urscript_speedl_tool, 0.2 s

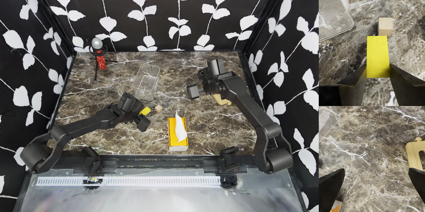R 191 678 474, -17 82 54, 95 0 30, 86. L -103 793 395, 44 78 45, 72 0 -69, 24. Camera 859, -1 87 49, 100 1 0

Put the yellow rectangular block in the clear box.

speedl(in_tool([0.000, 0.000, 0.000, 0.00, 0.00, 0.00]), a=5) # right
rq_move(0) # right
speedl(in_tool([0.174, -0.077, -0.060, 0.09, -0.17, -0.12]), a=5) # left
rq_move(255) # left
